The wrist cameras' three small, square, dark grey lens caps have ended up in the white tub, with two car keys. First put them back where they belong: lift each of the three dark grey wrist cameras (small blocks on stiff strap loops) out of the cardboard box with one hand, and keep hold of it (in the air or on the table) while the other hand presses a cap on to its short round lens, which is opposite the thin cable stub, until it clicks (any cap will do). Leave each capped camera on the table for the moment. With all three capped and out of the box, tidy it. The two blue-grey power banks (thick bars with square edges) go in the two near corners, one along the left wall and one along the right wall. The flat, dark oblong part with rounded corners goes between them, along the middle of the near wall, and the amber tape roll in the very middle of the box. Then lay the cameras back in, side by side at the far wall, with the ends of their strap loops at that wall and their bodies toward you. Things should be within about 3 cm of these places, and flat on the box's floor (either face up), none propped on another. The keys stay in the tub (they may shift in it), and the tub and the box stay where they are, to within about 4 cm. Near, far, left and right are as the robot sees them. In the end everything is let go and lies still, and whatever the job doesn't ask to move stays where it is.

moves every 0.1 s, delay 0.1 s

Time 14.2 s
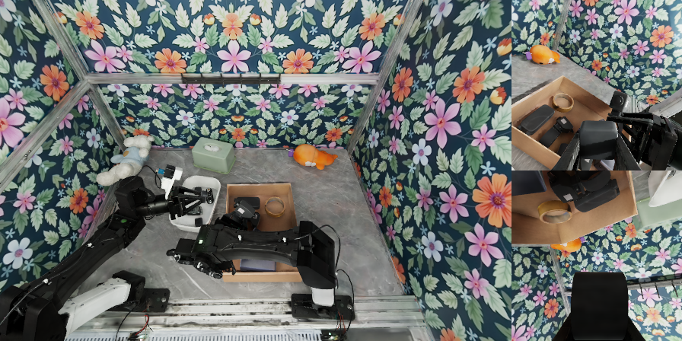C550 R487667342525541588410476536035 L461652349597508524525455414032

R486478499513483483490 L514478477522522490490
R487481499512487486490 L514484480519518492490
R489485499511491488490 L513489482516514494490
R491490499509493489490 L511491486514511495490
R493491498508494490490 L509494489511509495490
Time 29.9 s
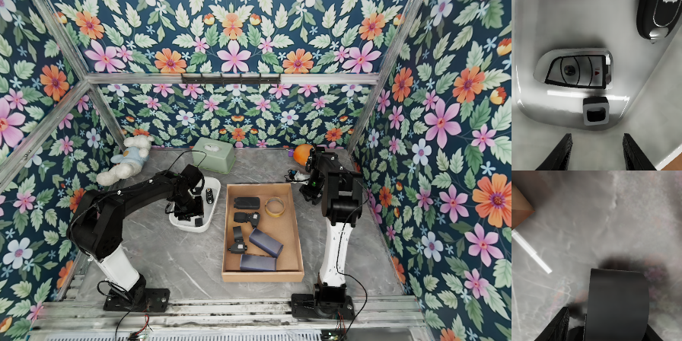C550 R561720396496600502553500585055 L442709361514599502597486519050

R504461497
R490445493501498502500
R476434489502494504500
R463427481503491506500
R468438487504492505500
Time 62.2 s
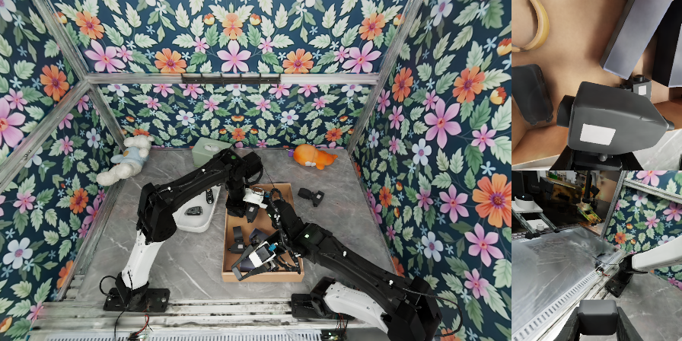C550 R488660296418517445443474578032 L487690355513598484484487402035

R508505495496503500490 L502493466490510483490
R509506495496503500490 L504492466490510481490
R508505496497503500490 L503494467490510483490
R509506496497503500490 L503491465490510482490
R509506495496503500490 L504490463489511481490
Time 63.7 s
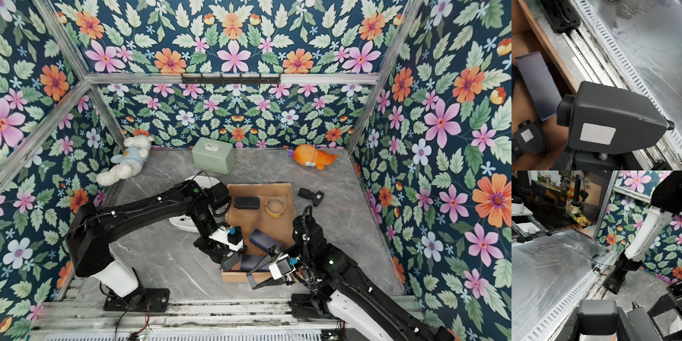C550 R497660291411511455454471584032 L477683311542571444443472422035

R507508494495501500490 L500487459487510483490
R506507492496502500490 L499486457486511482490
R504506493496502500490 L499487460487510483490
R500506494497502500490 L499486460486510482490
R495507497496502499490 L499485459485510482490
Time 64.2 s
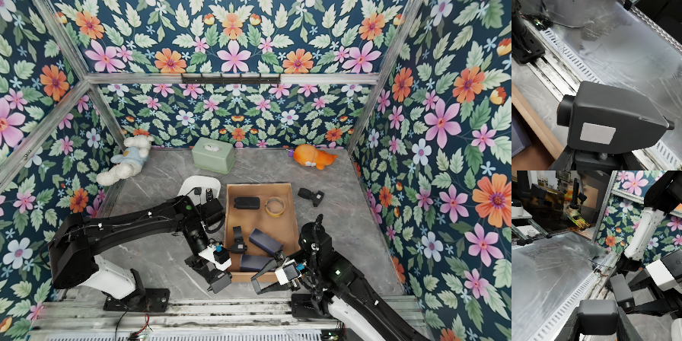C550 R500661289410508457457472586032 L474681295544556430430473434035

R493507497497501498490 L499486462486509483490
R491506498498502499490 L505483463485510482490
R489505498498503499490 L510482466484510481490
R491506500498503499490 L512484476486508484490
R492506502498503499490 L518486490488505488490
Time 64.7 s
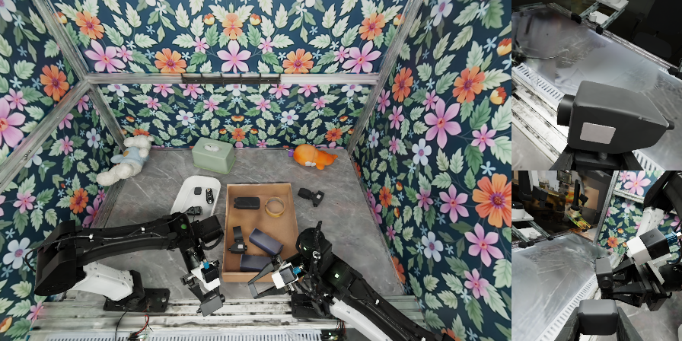C550 R498661286411508456455473585032 L472678280542539418417480448035

R494506504499503499490 L523487501490504490490
R494507502498502499490 L525490505491503492490
R495508501 L524490506492503493490
R496508500 L517490503493503493490
R496507500 L515490503494503494490
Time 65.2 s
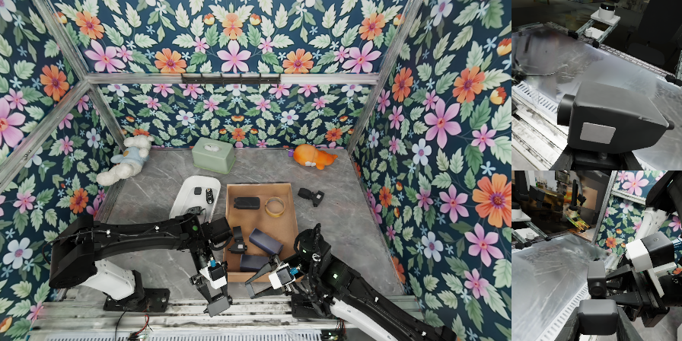C550 R496661286410508457457473586032 L479677280541531414414483452035

R496507500 L513492502494502495490
R496507501 L513492503494502496490
R497508501 L513493503494502496490
R497508501 L514493503494502496490
R497508500 L513493502493502496490
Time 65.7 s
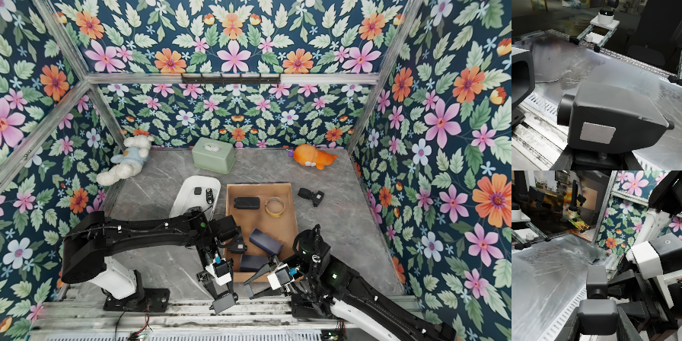C550 R495661286410507457457473586032 L482676281541528413412486454035

R497508500 L510494501494501497490
R498507500 L508494501494501498490
R499503501 L506494500495501498490
L506494501495500498490
L506495500495500498490
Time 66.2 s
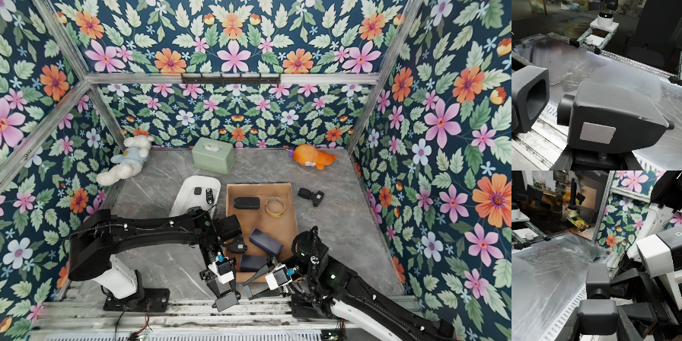C550 R495663286410508458457475587032 L484675282540527412411487455035

L506495500494500499490
L505497500495500499490
L504498501497500499490
L502498501
L501498500
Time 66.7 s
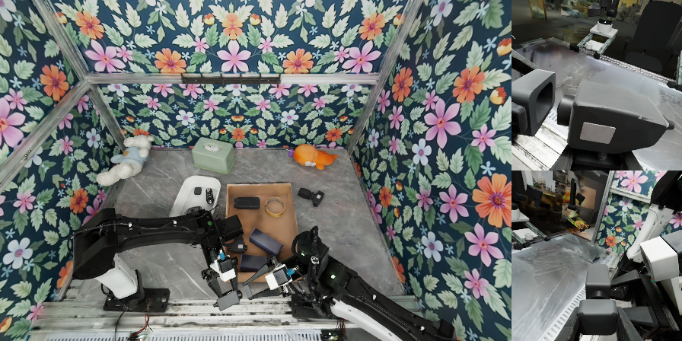C550 R495663286410508458457475587032 L485674282540522411411485456035

hold
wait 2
R499500500498500497490
R497500501496500494490
R496500500496500495490
R496497500497500497490
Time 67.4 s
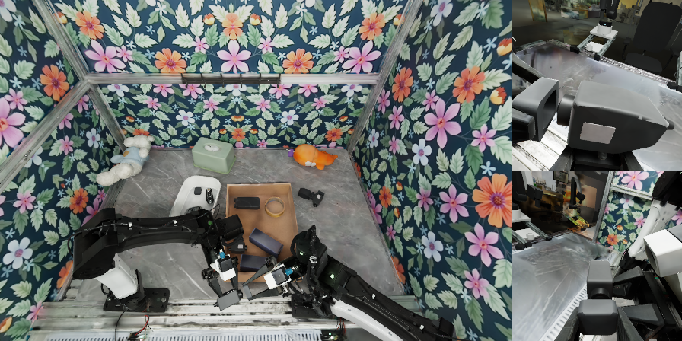C550 R494664286410509457456478587032 L485674282540521411411486456035

R496498499
R496498499
R494499499
R494500499
R495499500
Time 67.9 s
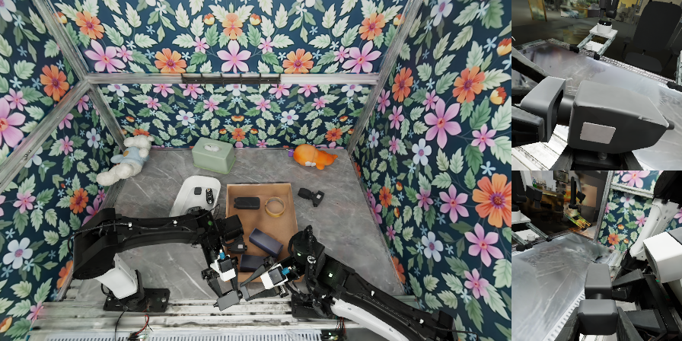C550 R493663285410510457456479587032 L485674281540522411411486456035

R497499500
R499499501
R499499501
hold
R499500500 L507496506499498497490
R498501499499500498490 L515492513499497493490
R498502498 L522487519499495489490
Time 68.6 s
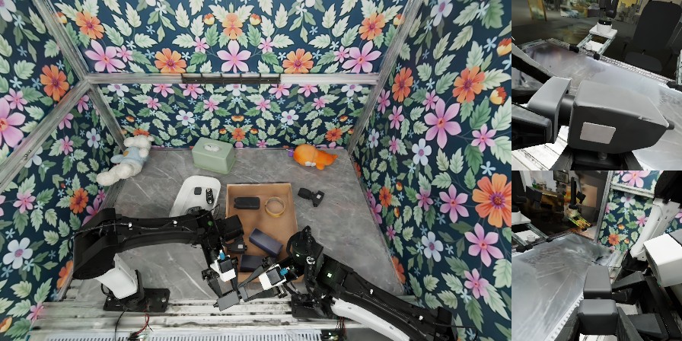C550 R492663285410510457456480587032 L485674281540522411411486456035

R498503498499499498490 L528482525499494485490
R498504497 L534476530499493481490
R497505496499498498490 L539471536499492478490
R497505496499498497490 L538471536498492479490
R497505496499498497490 L536472535498492479490
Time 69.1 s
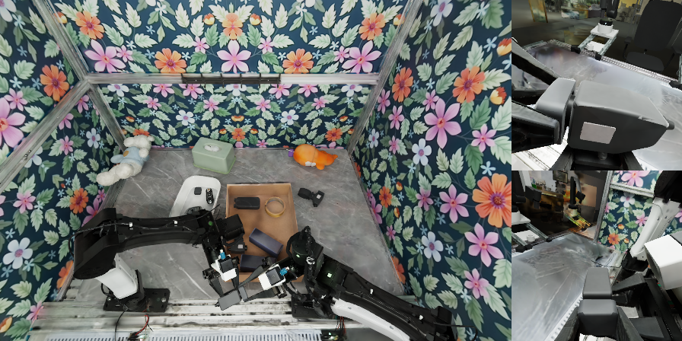C550 R492663285410510457456480588032 L486674282541522411411488456035

R500500500500500500490 L500500500500500500490
R500500500 L500500500
hold
L501500502
L502500502
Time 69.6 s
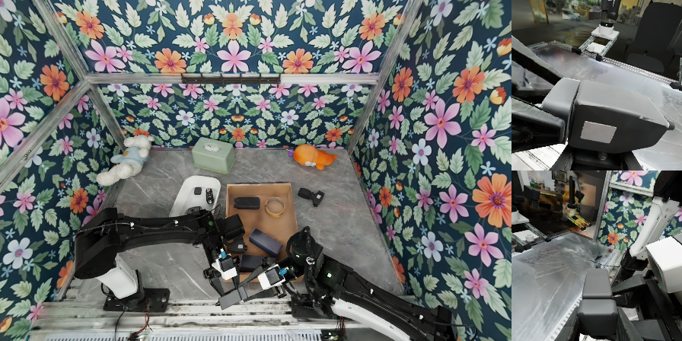C550 R492664285410510458456481588032 L486674282541521411411487456035

L502499502
R500500500500499500515 L502500502
R500500500500499500515 L502500502
R505500502500500500514 L500500501
R510498503 L498500500
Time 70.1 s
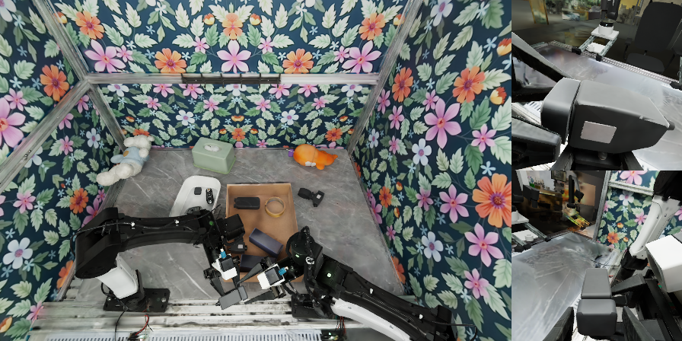C550 R491664285410511458457481588045 L486674282541521411411488456035

R518497506 L492501498
R523497506 L486502495
R517500509497501495500 L478507503504498504490
R509501510493503490500 L472510512509496506490
R502503512490506487500 L469514521513495509490
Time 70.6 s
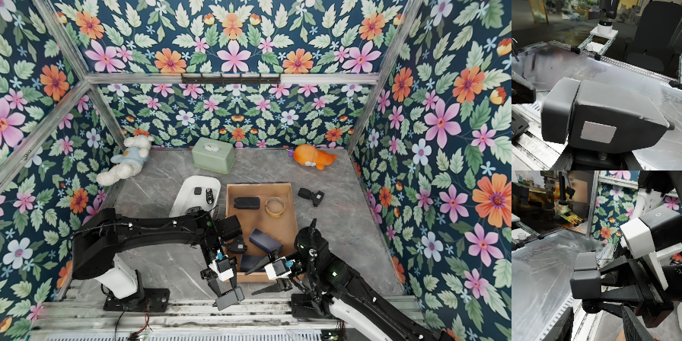C550 R496665291408513464462485591046 L484675283542522412412489455035

R498508517487510484500 L465518521515496512490
R497511522487513483500 L462520519515498514490
R497510525488515482500 L461521518515498515490
R497508527487516482500 L460521518515498515490
R497508527487517481500 L459521517515498515490
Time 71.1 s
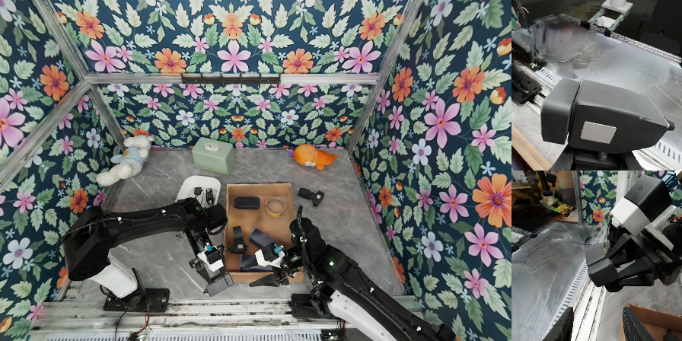C550 R495668298408526472472506596046 L475680294547540421417489445035

R497509527487517481500 L459521517515499516490
R498509527487517481500 L459521518514499516490
R498509528487517481500 L459521518514499516490
R498508527487517482500 L458521518514498517490
R498508527487517482500 L458520517514498517490
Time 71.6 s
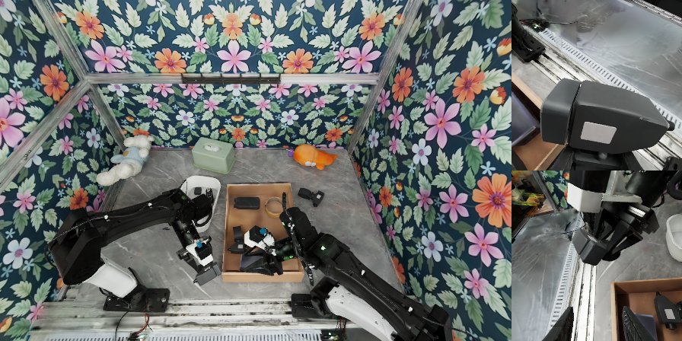C550 R493672308412545484496526596046 L464685304545559433422489438035

R498508526488517482500 L458520517514498517490
R498507525488517482500 L458520517513498517490
R498506524488516482500 L458521517513498517490
R498507523487516482500 L459520517513498517490
R498505523488516483500 L459520518513498517490
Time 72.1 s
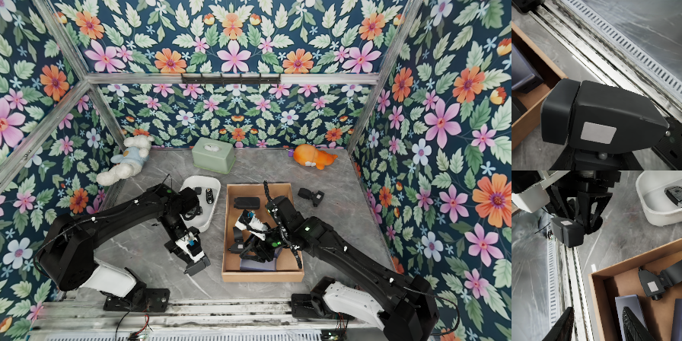C550 R491678319423564492524540588046 L452691313539576448428490432035

R499506523487516482500 L460519519513498516490
R499507522487516482500 L460520520514497516490
R499507522487516482505 L460520520514497515490
R500507521487516482505 L461519521514498515490
R500507520487516482500 L461519522514498515490
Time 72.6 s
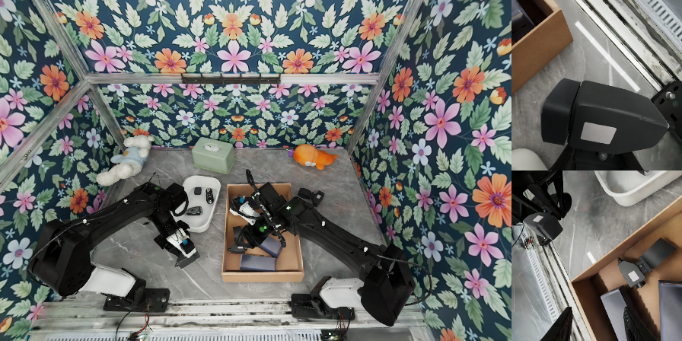C550 R489681329439579494551545574050 L440697322530588463433492426035

R500507520487516481500 L462519523514498516490
R501508519486516481500 L462519522515497516490
R502508519486516481500 L462518523515497516490
R503509517486516481500 L462518523515496515490
R504508517485516480500 L462518525515496515490
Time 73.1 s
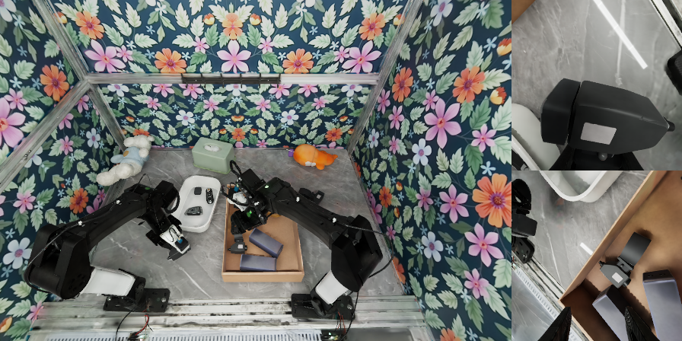C550 R486685339456589492573541554051 L429703332519596480438496422035

R504508516486516481500 L465521522515497515490
R506508513486514482500 L469521520514497514490
R509507508488512484500 L475519516512498512490
R509508504490510487500 L481518512510498510490
R509508500491508489500 L486517508508498509490
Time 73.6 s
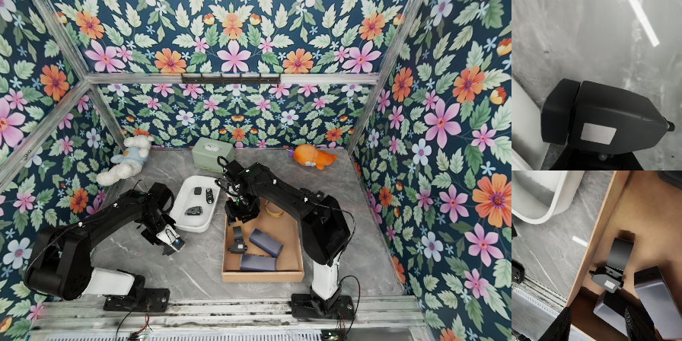C550 R483689346472595485588532536051 L420710339508599494442500419035

R508508498492507491500 L489516504506498508490
R507506499494506492500 L491514502505497507490
R506505500495505493500 L492513501504497506490
R506504500495505494500 L493513500503497506490
R505505501495504494500 L493512499503497506490
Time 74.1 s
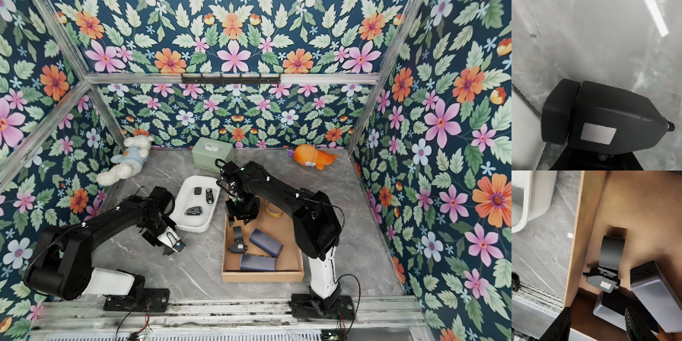C550 R484692347478596481592526528051 L418714341505600500442502419035

R505505500495504494500 L493513499503497506490
R505503500496503495500 L492510498502497505490
R506501499496502496500 L493507498501497505490
R506499498497501497500 L493505498501497505490
R505499498497501497500 L493505497500497505490
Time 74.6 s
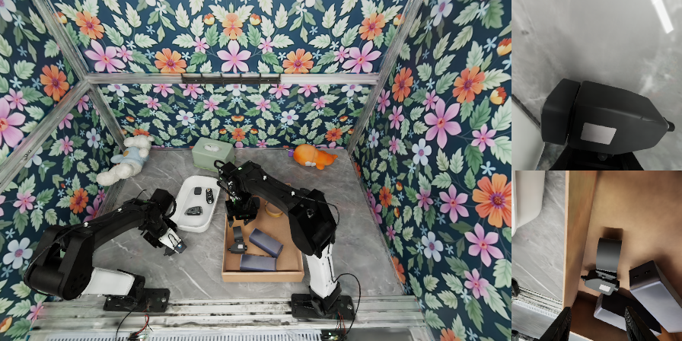C550 R484694347481596479594523523051 L418717341503600503442504419035

R505499499497501497500 L493505496500497505490
R505499499497500497500 L493505495499497505490
R504499499498500498500 L494504495499498504490
R504500498 L495502497500498503490
R503500498 L497501498
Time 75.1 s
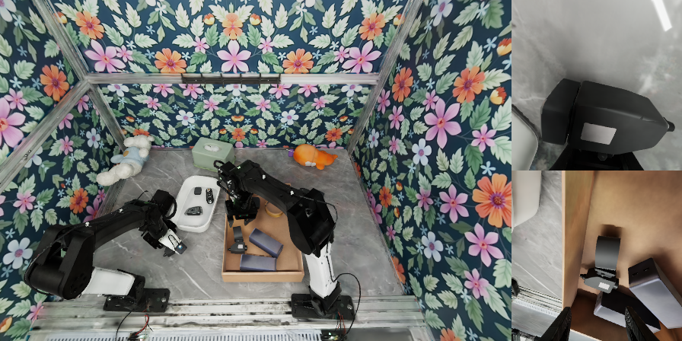C550 R485694347483596478595522523051 L417718341500600503443502418035

hold
hold
hold
hold
hold
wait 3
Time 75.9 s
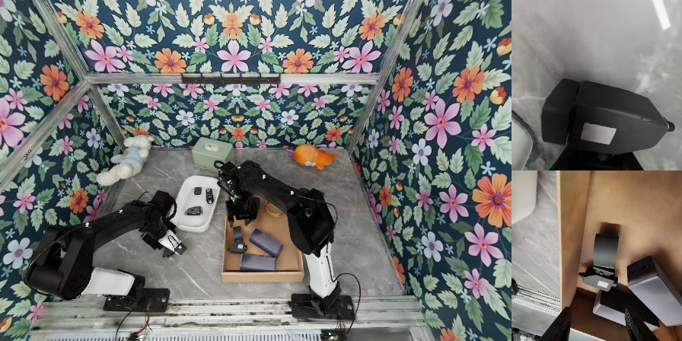C550 R485694347484596477595521522051 L416718340498600503444502417035

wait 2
R500501500 L501500500500500499521
R499502500 L500500500500500499521
R499503500 L500496500500500500519
R499503500 L500492500
R499503500 L500478499
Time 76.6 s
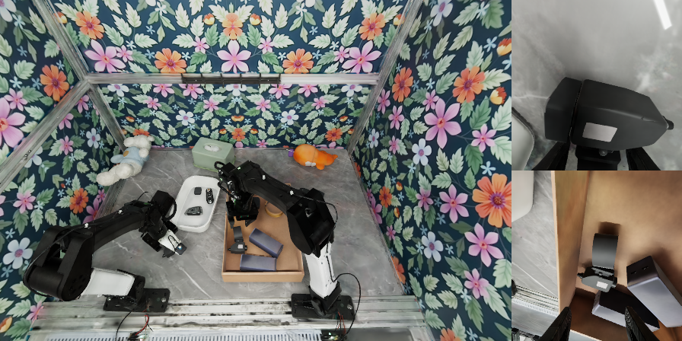C550 R485695346484596477595521523051 L416718341499600504444502417054

R498502501502500501500 L500464500
R498502501 L501453503501493497500
R498501501 L501451501500486495500
R498499501 L500467495498486496500
R497498501 L500468494497482495500
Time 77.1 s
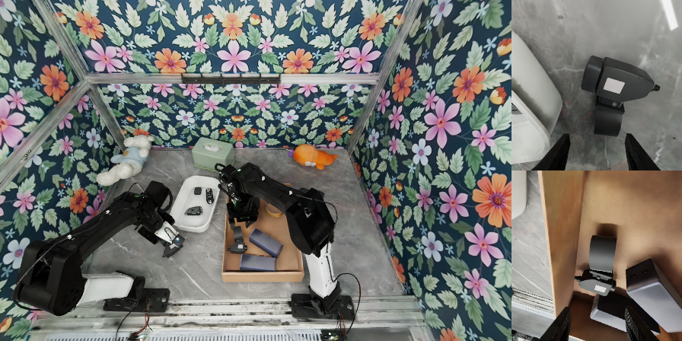C550 R486697346485596477595521523051 L417704343501600509449508415054

R497498500 L501465494497479493500
R498498500 L501469498498483494500
R498499500502500501500 L502464500500481493500
R498499500 L502463498499479492500
R498498500 L502469498499482493500
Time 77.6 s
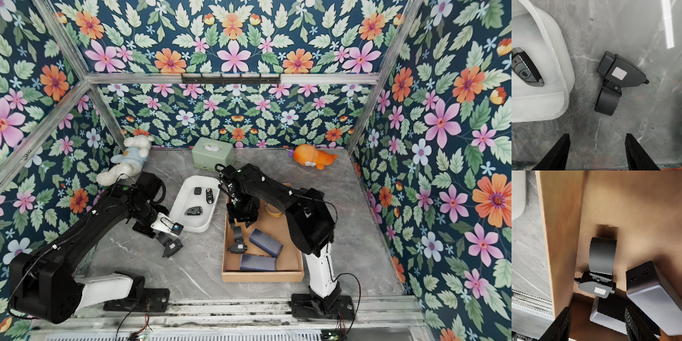C550 R486698346484596477595521523051 L417692343505599509467511406054

R498497500 L503465500500480493496
R498497500 L503463499500478492500
R498496500 L502469500500482493500
R498496501503501501500 L502466502501480493500
R498496501503501501500 L502463501500478492500
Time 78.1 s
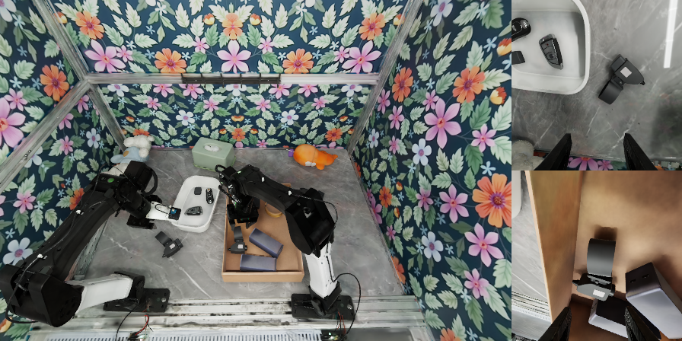C550 R486699346485596477595521523051 L417679344510599514490515402051

R498497500503501501500 L505459508502474491500
R497496500503501502500 L507462513502473490500
R496495500503501502500 L510476522500472490500
R496494500503501502500 L513486531500472490500
R496494500502501502500 L516493540501472490494
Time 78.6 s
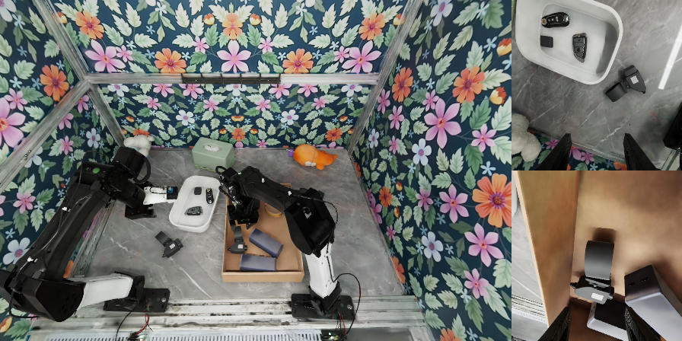C550 R486701347485596478595520523051 L419666348513597522520519404051

R496495499 L518494547503472489494
R496494498 L515493539505479491500
R497495498 L515492542507479492500
R497496498 L516492544507478492500
R496495499503501501500 L513492539507482493500
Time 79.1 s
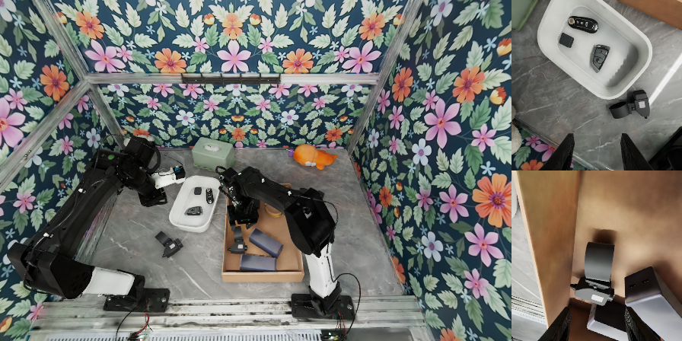C550 R486701347485596478595520523051 L424666360515596525548515413046

R496494499503501502500 L511500541507480493500
R496494499503501502500 L510506541507477493500
R496495498503501502500 L512516543508474492500
R495495499502501502500 L512527544507472492500
R495496499 L510534541507472492500
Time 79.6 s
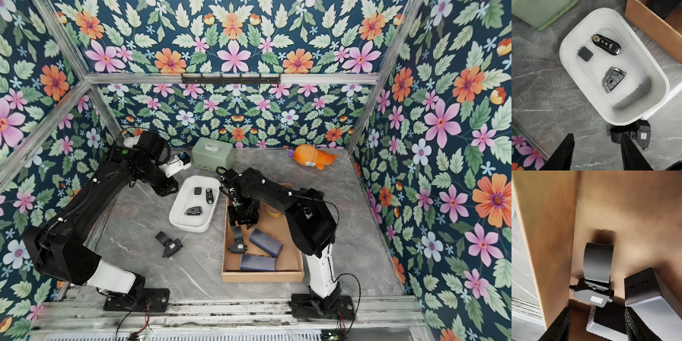C550 R486702347484597479595521523051 L427668370515594532566514427046

R496498498 L510533543509471492500
R496498498 L507521536509478493500
R497498498 L508520537510478493500
R496498498502500500500 L508521539511477493500
R497498498 L507519533509481494500
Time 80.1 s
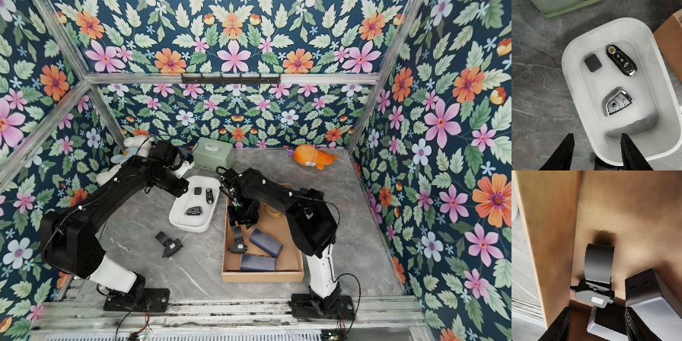C550 R486702347483597480595521523051 L431683379511592539587510451046

R497499498 L507524533508480494500
R498499498 L507524536509477493495
R498499500 L506518531508481495495
L506522532508480495500
R498499500 L505521532509480495500
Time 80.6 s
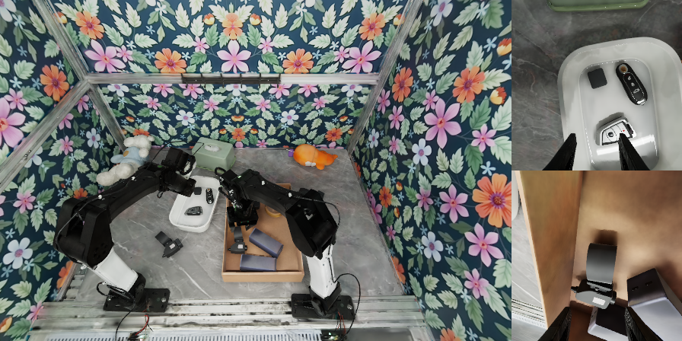C550 R485702346484597481595521523051 L433694386507590543596506472042

R499500499 L505521530508481495500
L503521526507483496500
L502517524507486496500
L501514522507488497500
L501512520506490498500
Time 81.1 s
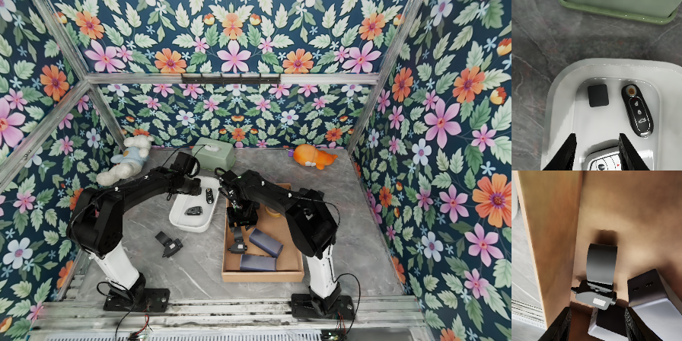C550 R485702346484597481595521523051 L435702392504588547599502489042

R499499500 L500510517506492499500
L500509515505493499500
L500509514505493499500
L500510514504494500500
R500501500 L500511513504494500500
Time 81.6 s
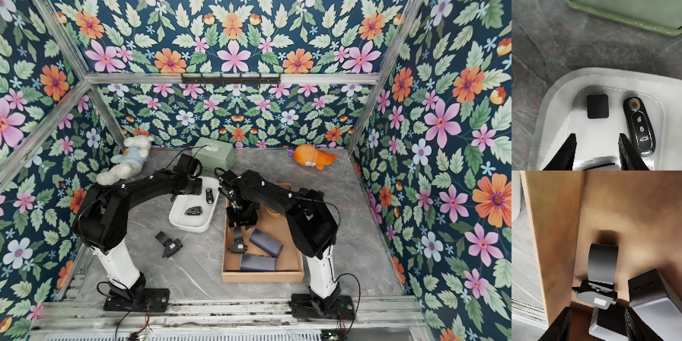C550 R485702346483597482595521523051 L435706395502587550600499498042

L499509512504495500500
L499506511504496501500
L499503510504497501500
L499502509504498501500
L499502509503498501500
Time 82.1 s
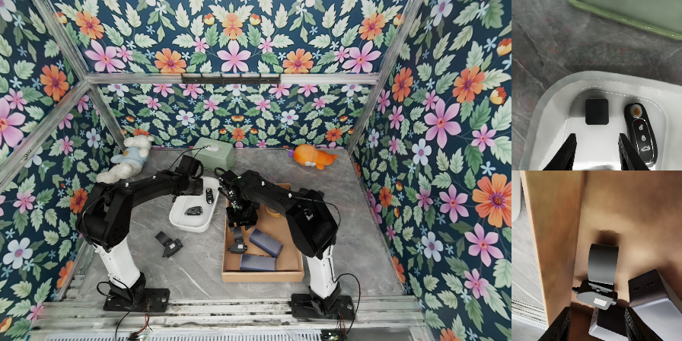C550 R485702346483597482595521523051 L435708396501586551600498501042

L498503508503498501500
L499502507502498501500
L499500505
L499499504
L500498503
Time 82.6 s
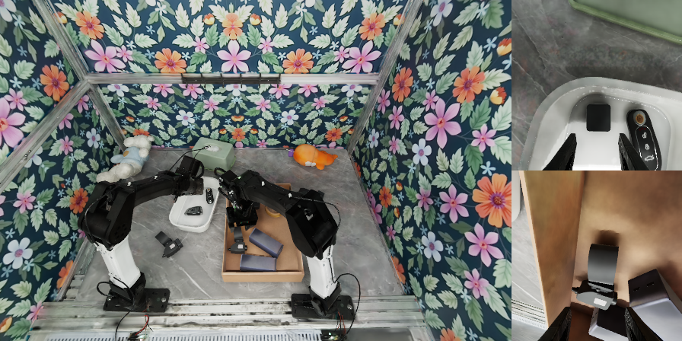C550 R485702346483597482595521523051 L435709398500585552600499503042

L501498502
L501499501
L501498501
hold
L501498501
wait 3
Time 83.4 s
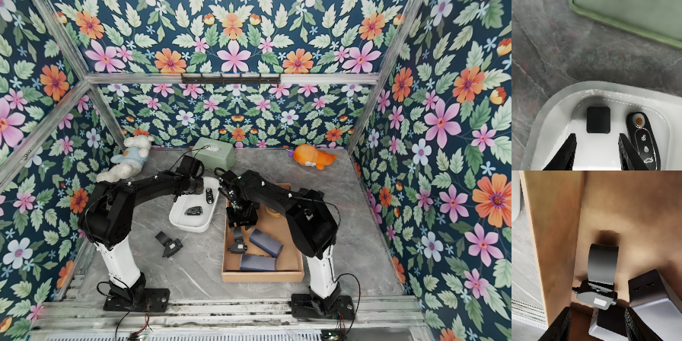C550 R485702346483597482595521523051 L435709398499585553600499503042

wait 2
R500504500 L500505500
R499508499499499500500 L500509500
R499510499498499500500 L500512501
R498510499 L500511502500501501500
R498512499497499499500 L500511502
R499514498496498499500 L499511501
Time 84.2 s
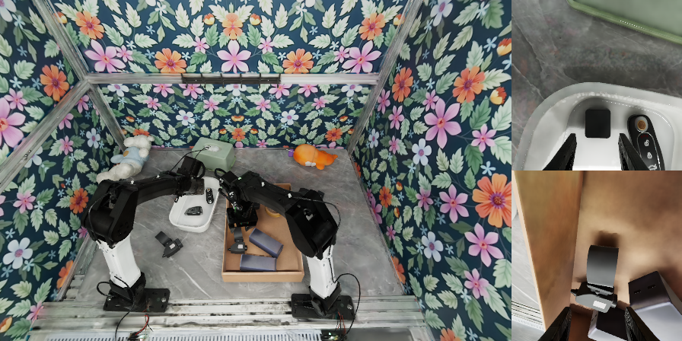C550 R485703346483597482595521523051 L435711399499585552600499503042

R499515498496498499500 L499511501
R498514498496498499500 L498509500
R499512498496498499500 L498508498
R499510498497498499500 L497507497
R499510498497498500500 L497507496
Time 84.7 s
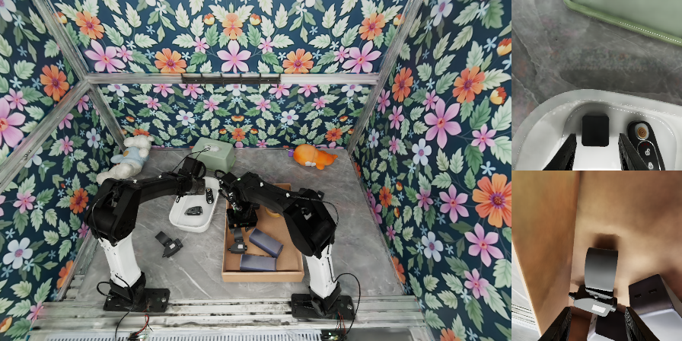C550 R485705346484597481595520523051 L436713400499585553600499503042

R499509498497498500500 L497507496
R499509498497498500500 L497507495
R499508498497498499500 L497506496
R499505499 L498503498
hold
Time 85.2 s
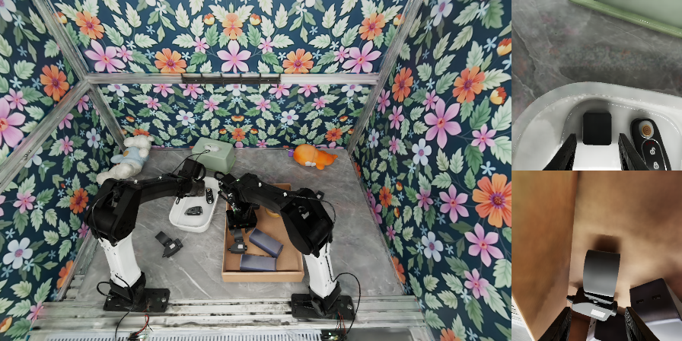C550 R485707345485596478595520524051 L435714399499585552600499503042

R499498500
R499497501
R499497501
R499497501
R499497501
R500498501
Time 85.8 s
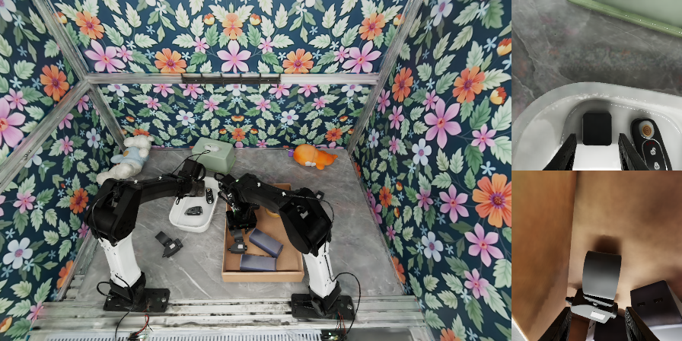C550 R485708345485596478595520524051 L435714399499585553600500502042

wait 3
R500500500 L500501500
R500501500 L500502501
R499507499500500501491 L500505502
R499512499500501501491 L500507503
R499516498500501500494 L500509503
R500518497 L501508503
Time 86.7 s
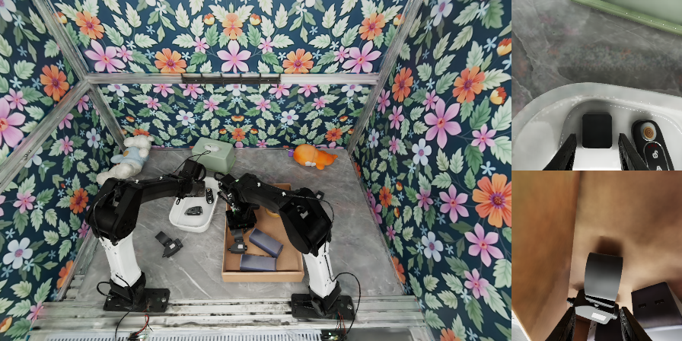C550 R484708345484596478595521524042 L435716399499585552600500502042

R499518497 L501506503
R499518497 L500505503
R500518497 L500504503
R500518497 L500505503
R501516497 L500504503
